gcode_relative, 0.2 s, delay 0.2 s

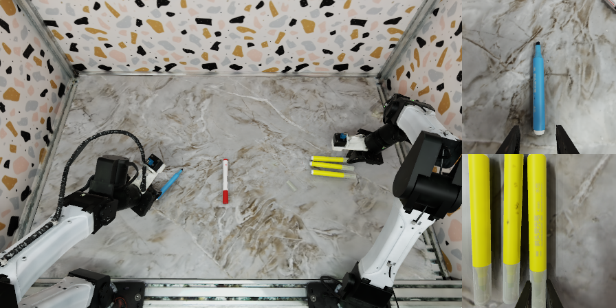R 388 -382 22, 1 34 -94, 100 -7 -2, 14. L 268 204 58, 46 -34 -82, -60 -80 0, 33. Camera -27 -9 819, 47 0 -88, 0 -100 0

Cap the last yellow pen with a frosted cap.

T1 G91 G1 X-2.2 Y-0.1 Z0.0 A0.0 B0.3 C0.1 S0.0
T2 G91 G1 X0.0 Y0.0 Z0.0 A0.0 B0.0 C0.0 S35.3
